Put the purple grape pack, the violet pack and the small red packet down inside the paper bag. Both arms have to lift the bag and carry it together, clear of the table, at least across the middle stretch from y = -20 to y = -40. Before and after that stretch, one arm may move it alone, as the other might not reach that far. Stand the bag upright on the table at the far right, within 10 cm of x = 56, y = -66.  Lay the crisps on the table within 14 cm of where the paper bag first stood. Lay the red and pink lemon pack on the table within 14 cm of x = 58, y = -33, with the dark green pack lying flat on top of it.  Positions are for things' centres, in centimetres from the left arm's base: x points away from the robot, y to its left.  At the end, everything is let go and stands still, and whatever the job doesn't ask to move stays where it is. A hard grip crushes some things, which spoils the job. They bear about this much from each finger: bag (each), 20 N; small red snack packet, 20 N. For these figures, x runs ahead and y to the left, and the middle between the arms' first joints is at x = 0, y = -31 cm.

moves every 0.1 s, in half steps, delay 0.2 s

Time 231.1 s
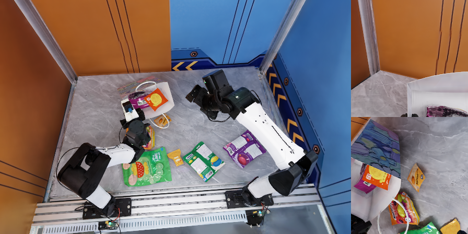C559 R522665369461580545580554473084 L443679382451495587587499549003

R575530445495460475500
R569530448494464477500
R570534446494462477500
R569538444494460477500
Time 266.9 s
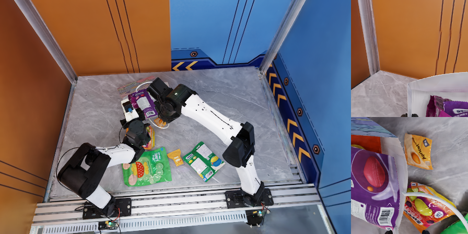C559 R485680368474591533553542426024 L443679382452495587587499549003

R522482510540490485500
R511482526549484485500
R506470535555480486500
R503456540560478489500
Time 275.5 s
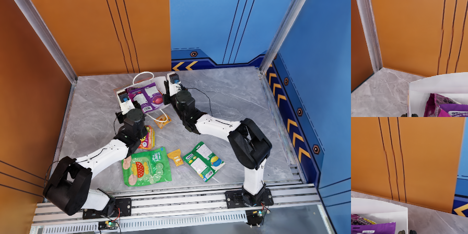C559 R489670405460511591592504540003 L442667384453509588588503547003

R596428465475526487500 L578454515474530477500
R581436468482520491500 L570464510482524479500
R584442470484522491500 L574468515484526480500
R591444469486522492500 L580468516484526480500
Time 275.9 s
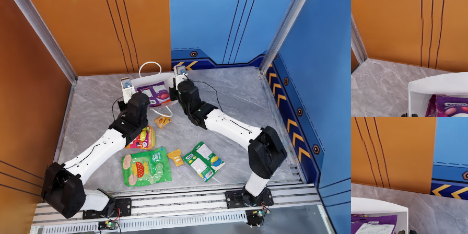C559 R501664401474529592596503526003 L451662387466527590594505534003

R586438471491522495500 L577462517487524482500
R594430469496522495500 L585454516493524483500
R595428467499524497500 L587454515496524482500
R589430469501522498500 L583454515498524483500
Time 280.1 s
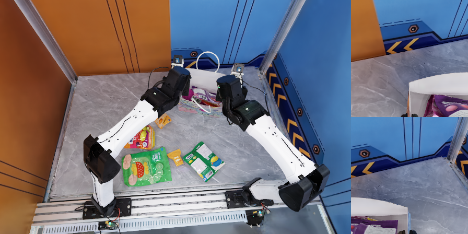C559 R554653385522546586597499476002 L504656397516547587598498482003

R497504501
R497504501
R498502499
R496502498
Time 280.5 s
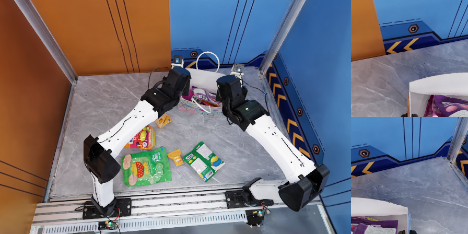C559 R554654385522546586597499476002 L504656397516547587598498483003

hold
L498500499499500502535
L498500499499500502535
L499502497499502502521
R495488504506500506500 L502504496
R495484504508500506500 L498490470
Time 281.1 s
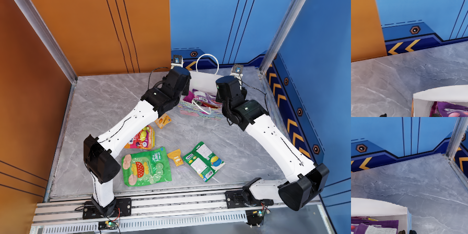C559 R554656384523549584597496476002 L503655398515546588599498484037

R495484504508500506500 L492476443
R495484504508500506500 L488476446
R495484504506500506500 L484468432
R498486504507500504500 L479472430495500502500
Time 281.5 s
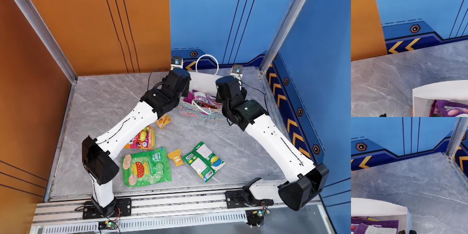C559 R554656385523549584597497476002 L503653393516546587598498483037

R523492521500500504500 L465508429488498505500
R546496536494502503500 L458532434483496507500
R560500546489502503500 L454550446480494507500
R556500548488498501500 L451564456478494507500
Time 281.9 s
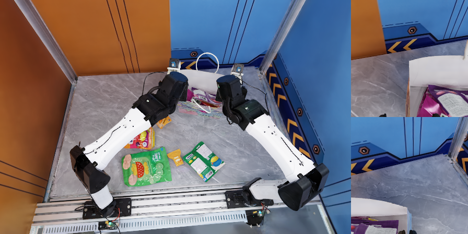C559 R556655387522549584597500475002 L499649384517546587598496483037

R543502546486492501500 L449574459478494507500
R542504545484490500500 L443582458477494506500
R529502536487490500500 L457562466480496503500
R530506532485490499500 L455558469481496501500
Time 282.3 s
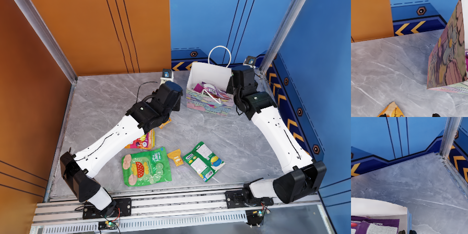C559 R567656395524553581596501471002 L492659377512554583599498487037

R533510531484490500500 L453562470479496500500
R543512539481490501500 L445576464477496501500
R536510531484492500500 L457560470481496501500
R534514530484492500500 L458560468479498500500
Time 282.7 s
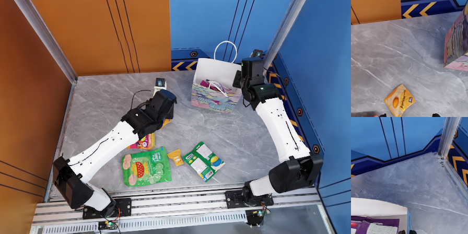C559 R575656401523557579596501471002 L485668373509561579600498490037

R532518529482490499500 L456562467479498500500
R539520537481490501500 L446576462477496501500
R532520529484492500500 L456560467479496500500
R536522526483492502500 L459560467479496500500
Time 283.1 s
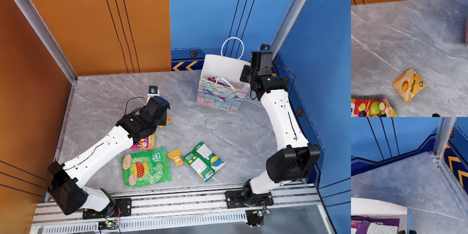C559 R582657408523561576596501470002 L477677369506567574600499493037

R536526526481492501500 L457564466479496500500
R541526533482490504500 L447578460477496501500
R534526525483492502500 L458562468479498500500
R536530522481490501500 L460558469480498499540
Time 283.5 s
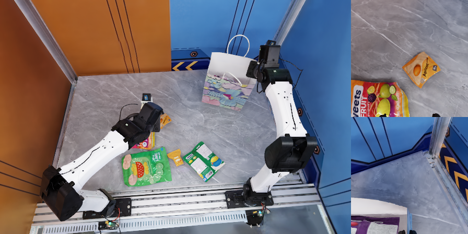C559 R590659414523564573595500469002 L470686364503573568600500497037

R533532522480490503500 L461560468480498499540
R538534531482490504500 L449574459478496499536
R529534522482490504500 L462560466480498499516
R525540513482490504500 L468562476482498499508
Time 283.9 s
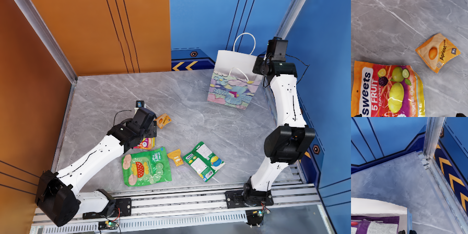C559 R598661420523567570595500469002 L463695360500578562600500500083

R516540509482490504500 L472564485483500498500
R511538508484490505500 L469570486484500500500
R506532506486490504500 L477554488487502500500
R499530497486490504500 L494544499491504500500
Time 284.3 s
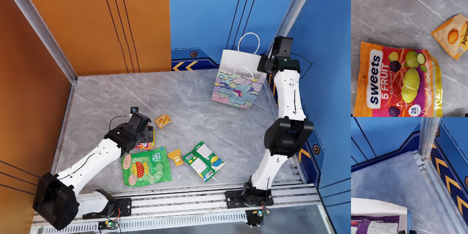C559 R604665423523570568595499468002 L456704358498583556600499504091

R492528494489490503500 L501538507494506499500
R490526493489490503500 L502544510493506501500
R490530493489492503500 L498548508490506502500
R490532493489492503500 L500542504492506502500
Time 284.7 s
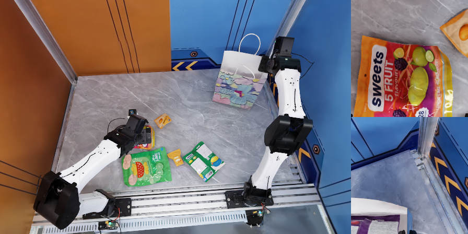C559 R605667424523571567595499469002 L456708359499583556600498505091

R490534493489492503500 L498536504492506502500
R490532493491492504500 L499536502492506502500
R492528494492492502500 L497536501492504502500
R492524494492492502500 L496540498490504502500
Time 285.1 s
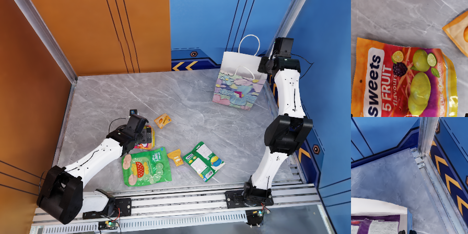C559 R605669424523572566595499469002 L456711361499583556600498504091

R490518493494492503500 L497534496490504502500
R492516494494492503500 L497528494490504502500
R490516493494492503536 L498524492491506504500
R491514491492492502536 L497522489491506504500
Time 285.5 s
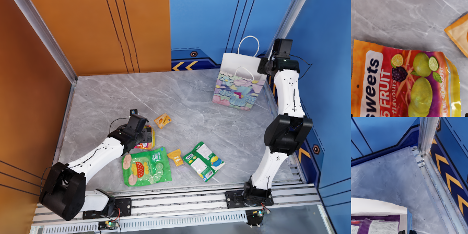C559 R605670424522572566595499469002 L456713362500583556600498504091

R491520486489492503521 L497524489489504503500
R494524481486494501500 L496524486489504503500
R497524480486496501500 L495522488489504503500
R499522481487498500500 L497514489492502502500
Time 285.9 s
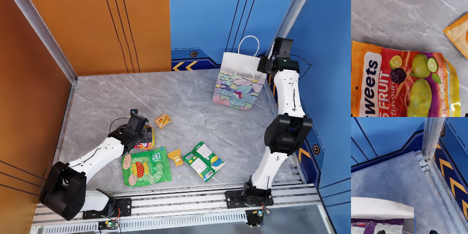C559 R604669426520570569596501471037 L456714362500583555600498503091

R499518486489498499500 L498508492
R500512491494500499500 L499506493
R500508496 L500502496
R501504498
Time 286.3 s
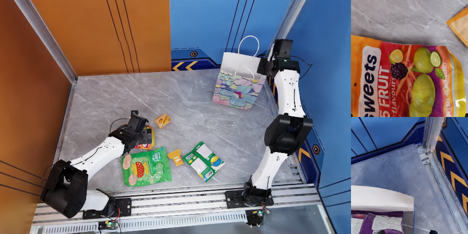C559 R604671423519573565596500473037 L455716361500585553600499502091

hold
hold
hold
hold
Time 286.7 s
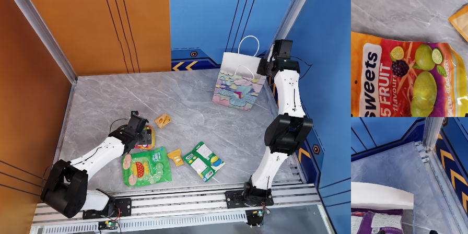C559 R604672423519574565596500473037 L455716361499585552600499502091

hold
R501496503
R501496503
R500474479 L497520514
R499454459 L496540525
R499454459 L497538523
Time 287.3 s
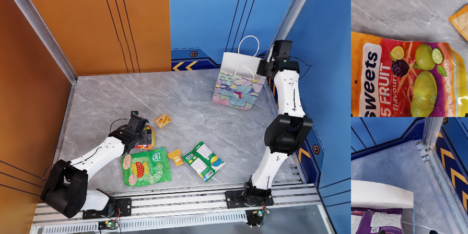C559 R604672423519574564596500473037 L455717361499585552600500502091

R499444447 L497538526
R498450440 L503530533508500498500
R499470452493500501500 L504522531508500498500
R495478438493498501500 L501526528506502497500
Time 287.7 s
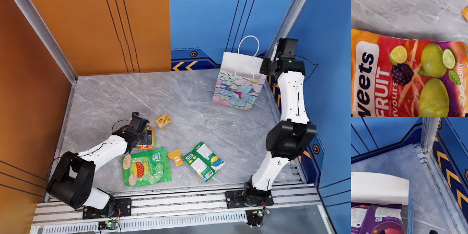C559 R603663416519572567596500472037 L454724364498586550600500504091

R489484428493498501500 L501526528506502497500
R487484423 L503526529506502497500
R485480415 L502520522
R485482415 L501510512
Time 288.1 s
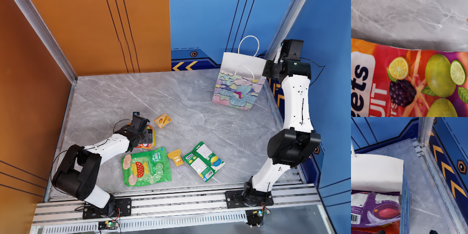C559 R602659406520574565596499472037 L455728367498586552600500504091

R482494411 L500500509
R488500434 L501498507
R481510438495494502500 L499498506
R473518436493490501500 L500498504
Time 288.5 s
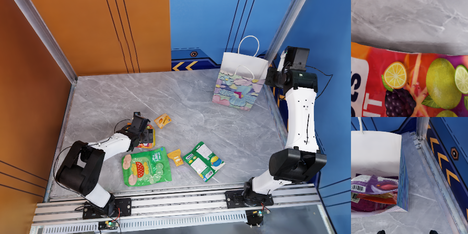C559 R600654392520572566596499472037 L455730368498586552600500504091

R465526429491486500500 L500498504
R454530432493478501500 L501498503500502500495
R446538439493470501500 L499498502500500500495
R436552445491464500500 L500498500500500500495
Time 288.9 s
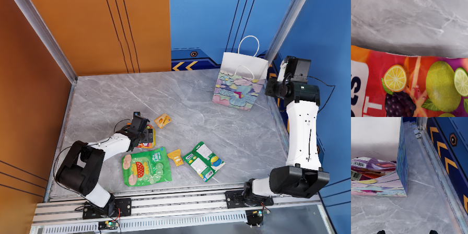C559 R597657381518574565597498475037 L455730369499585553600499503090

R448540470491470500500 L500498500500500500495
R447538472494468499500 L500498500500500500495
R446538469494468499500 L500498500500500500495
R436550454492462498500 L500500500500500500495
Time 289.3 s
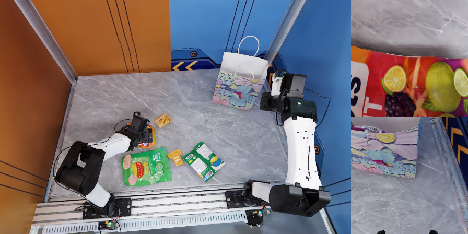C559 R590663372510576564599497488037 L455730369499585553600499503084

R447532467496470500500 L500500500500500500495
R449534468496470500500 L500500500500500500495
R446540464493468501500 L500498500500500500495
R436552454491464500500 L500498500500500500508
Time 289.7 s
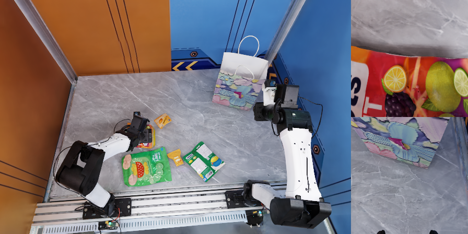C559 R583669365502578563600495502037 L455730369499585553600499503081

R448536465495470502500
R447536463495470502500
R447540460493468501500
R436552450489462499500
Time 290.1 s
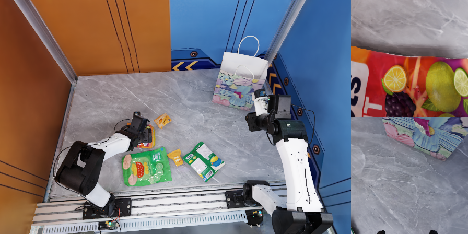C559 R576675359494579561599495516037 L455730369499585553600499503081

R450538462491470500500
R451538460491472500540 L500478500
R448544454490470502540 L500454500
R440554443488466501536 L500434500
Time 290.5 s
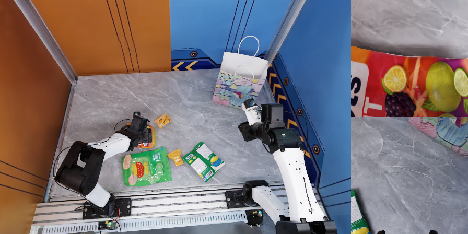C559 R569681352486581557595494531055 L455730369499585553600499503081

R453540457490474502515 L502432508
R453540457489474499508 L503426511505500498500
R450544453489472499500 L501428507
R443554442488468498500 L500420504
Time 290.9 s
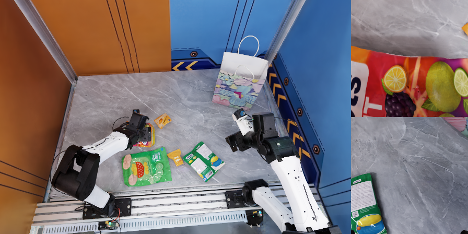C559 R561687345478582553589495545090 L455723368499586551600500503081

R462540457489478499500 L502430505
R463538460489480499500 L502450505
R459540458489478499500 L501474503
R445552446489472499500 L501484503
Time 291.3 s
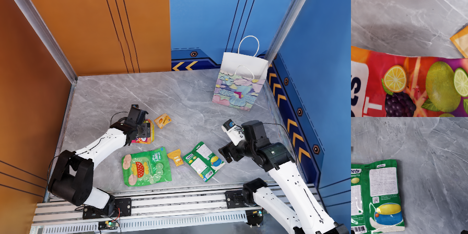C559 R554693337471584547581495559090 L455714368499586551600500503081

R460540460492480498500 L502482508505500498500
R461542472494486499500 L503480511508500498500
R460542481496490500500 L503480511508500498500
R457550479494488499500 L504484509508500498500
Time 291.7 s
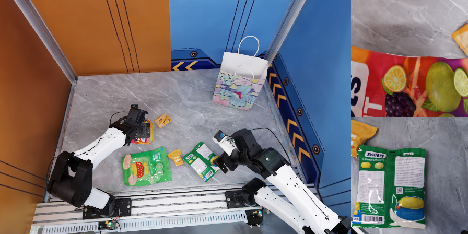C559 R546700329465586538570498571090 L454714368498587550600500503081

R470536488496492500500 L502490508
R477530506 L501496507
R479528514 L502498505
R479530514
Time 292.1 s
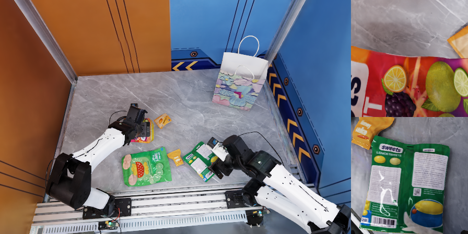C559 R542707326463587533565499576090 L455712368499585552600499503081

R482528513
R484520514
R483518511
R485518508
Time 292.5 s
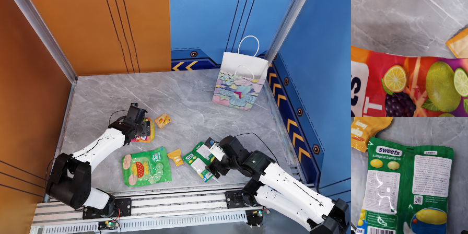C559 R540711328463587533565499576090 L455712369500585553600499503081

R487520507
R487520507
R490516506
R492510502
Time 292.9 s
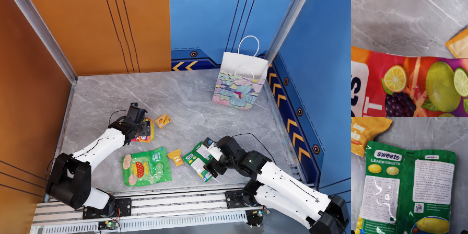C559 R538713329463586534565499576090 L455712369500585553600499503081

R495506502
R496506498
R498506499 L499504497
R499508497
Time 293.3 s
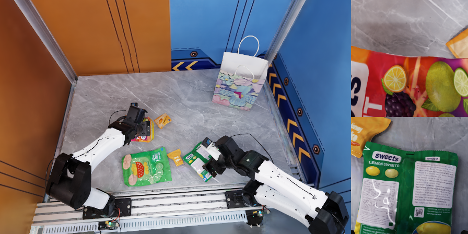C559 R537714330463587534566499576090 L455712369499585553600499503081

R499508497
R499506497
hold
hold
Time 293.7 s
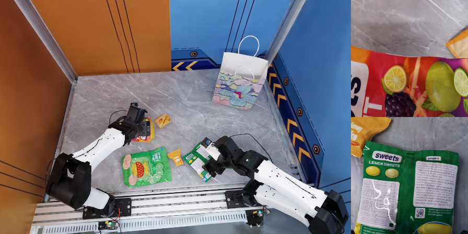C559 R537715329463587533566499576090 L455712369499585553600499503081

hold
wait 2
R492514507 L522504519500508500500
R486528513 L545504540503516499500
R480538516 L564504562503522499500
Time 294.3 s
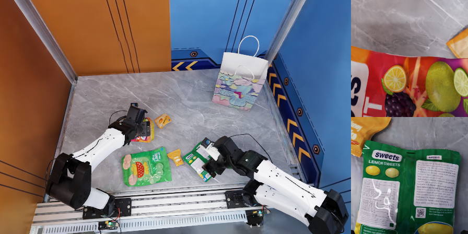C559 R537715330463587533566499575090 L455712369499585553600499503081

R483528516 L559500554504520497500
R480520516 L566494558506524494500
R477514522506498506500 L569494557506526494500
R477522522504498505500 L580498570507530495500
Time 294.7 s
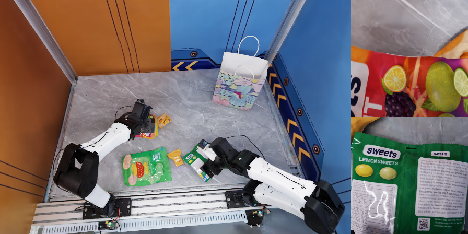C559 R535722331466589531566499575090 L461714376503584554600500495081

R483518516 L569500553505524496500
R483516516504498505500 L570500551505526496500
R480518516506498506500 L572498557505526496500
R479526518 L581498569506530494500
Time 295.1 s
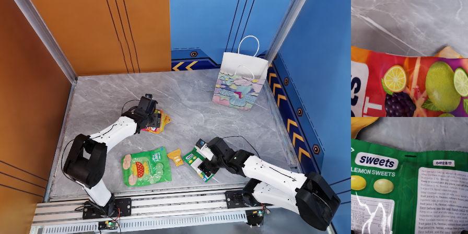C559 R533726333465588531566499575090 L469714384509583555599500484081

R484518514 L567502552505526496500
R486504513 L568504548503526495500
R491496509 L573502550503528495500
R495498504 L586502564505532496500
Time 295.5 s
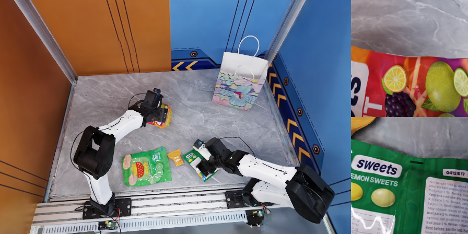C559 R531730335464588532565499576090 L477714392515581556597500474081

L568506546502526496500
L567510540502526496500
L569510544499528497500
L582508558502532496500
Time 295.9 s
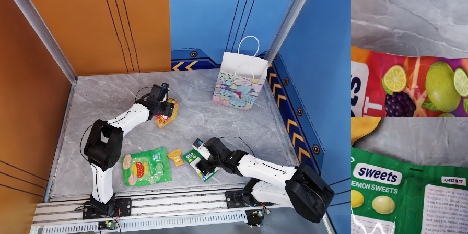C559 R531729335463587533565499576090 L486714401522579557593499464081

L567510540500526496500
R500500500498500499495 L566516533499528497500
R500500500498500499495 L568518534498530499500
R500500500500500500495 L581514552499532497500
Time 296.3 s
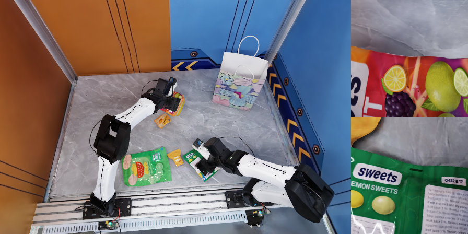C559 R531729335463587533565499576089 L494714409529577556589500454081

R498498499500500500495 L564516532498526499500
R498498499500500500495 L555538520496524500500
R498498499500500500495 L550558513494524499500
R498498499500498500495 L544572512495520497500
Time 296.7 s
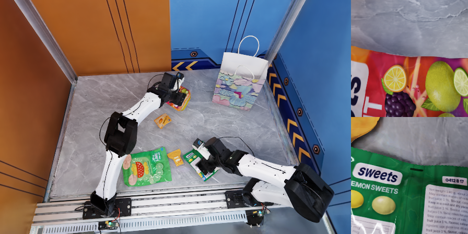C559 R531730335464587533566499575084 L503714418535576556584501446081

R498498499500498500495 L532582504494516499500
R498498499500500500495 L523560494495510497500
R498498499500500500508 L522534496498508495500
R500470500 L522520498498508495514
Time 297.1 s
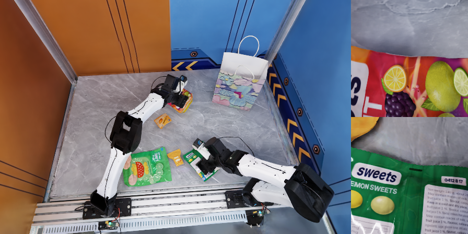C559 R531730335464587533566499575082 L505723420536577552581501441081

R500448500 L522516498498508495511
R500432500 L520518497498508495507
R495442504 L520518497497508496500
R499452502 L516522495496506498500
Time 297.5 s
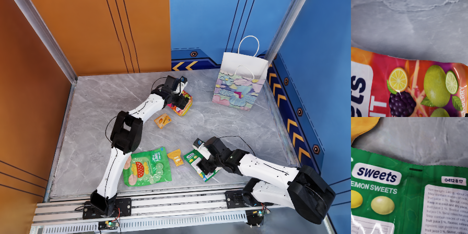C559 R531725335465588532565498576082 L506723420538576553581501441091

R503462499 L511524492496504500500
R499458502 L504518493
R494454506 L500510496
R494460506 L500510496
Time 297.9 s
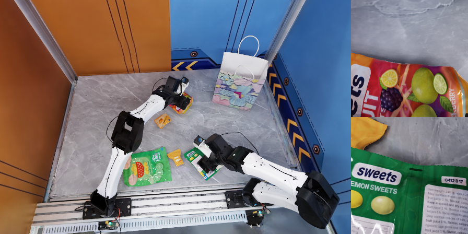C559 R532720334466589531565498576082 L508724420540575552579500439091

R495464504 L498508495
R494464506 L498508495
R494462508503500506500 L498508495
R491462509503500506500 L498508495
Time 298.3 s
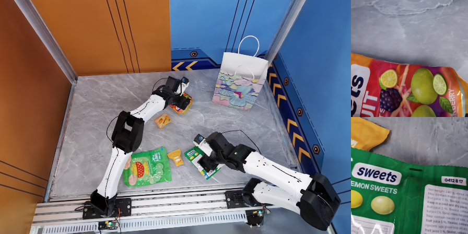C559 R532717334466589531565498576082 L508724420540575552579500439091

R494468508503500506500 L498508495
R494474508503500506500 L498506495
R494478508505500507500 L498506495
R491478509505500507500 L498508495
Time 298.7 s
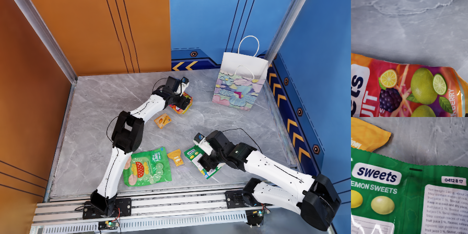C559 R532715334467589530565499576082 L508724420541575552579500439091

R490478510505500507500 L497506496
R491480509505500507500 L499506497
R494486508504500505500 L499506497
R495494504 L499506497
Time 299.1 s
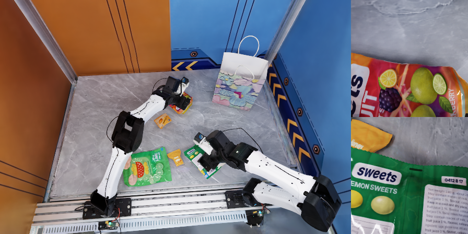C559 R531713334465588531565499576082 L508724420540575552579500439091

R498498504 L499506497
R498498504 L499506497
R498498504 L499504497
R498498504 L499504497
R498498504 L499504497
L499504497
L499504497
